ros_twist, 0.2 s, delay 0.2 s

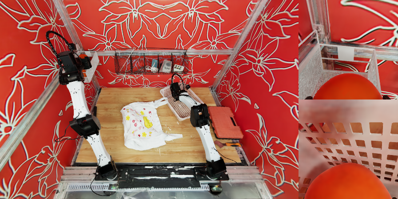R 630 -222 42, 63 -43 -65, -74 -60 -31, 70. L 565 494 455, 97 17 -17, 17 -99 1, 66. Camera -126 68 875, 64 1 -77, 0 -100 -1

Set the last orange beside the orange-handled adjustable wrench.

right_twist: {linear: {x: -0.001, y: -0.003, z: 0.002}, angular: {x: -0.01, y: 0.00, z: -0.02}}
right_gripper: {position: 0.055}
left_twist: {linear: {x: -0.001, y: -0.003, z: 0.007}, angular: {x: 0.00, y: 0.00, z: 0.00}}
left_gripper: {position: 0.047}
